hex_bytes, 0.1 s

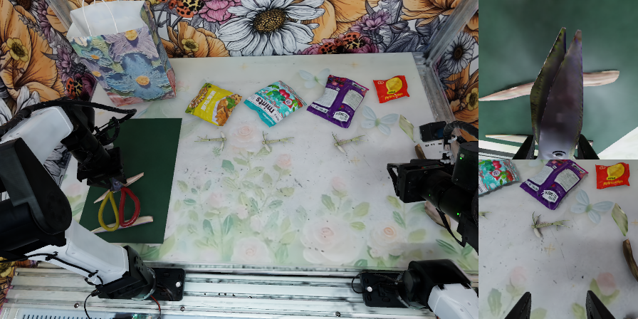R 315 542 246, -9 67 74, 99 0 12, 46. L -365 639 267, 5 98 -18, 95 1 32, 36. Camera 702, -6 89 45, 100 6 0

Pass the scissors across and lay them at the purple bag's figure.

7FC7987F97FD7E87F68237EB8A27BE81D8227F3FFF
